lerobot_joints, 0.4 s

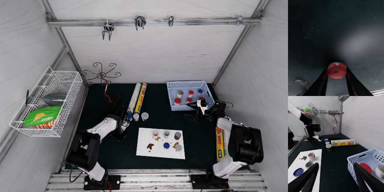R joints -13 99 50 13 -82 -36, 377 -219 170, 34 94 -8, 94 -34 -1, 82. L joints -17 94 54 -49 0 14, 257 230 18, 0 0 -100, -51 -86 0, 42. Camera -83 62 905, 62 0 -78, -1 -100 -1
{"right_j1.pos": -13.2, "right_j2.pos": 99.1, "right_j3.pos": 50.1, "right_j4.pos": 13.2, "right_j5.pos": -81.8, "right_j6.pos": -35.5, "right_grip.pos": 88, "left_j1.pos": -16.8, "left_j2.pos": 94.4, "left_j3.pos": 54.1, "left_j4.pos": -49.1, "left_j5.pos": -0.3, "left_j6.pos": 14.2, "left_grip.pos": 45}

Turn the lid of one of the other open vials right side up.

{"right_j1.pos": -13.2, "right_j2.pos": 99.1, "right_j3.pos": 50.1, "right_j4.pos": 13.2, "right_j5.pos": -81.8, "right_j6.pos": -35.5, "right_grip.pos": 89, "left_j1.pos": -16.7, "left_j2.pos": 94.7, "left_j3.pos": 53.9, "left_j4.pos": -48.5, "left_j5.pos": -0.2, "left_j6.pos": 14.4, "left_grip.pos": 74}
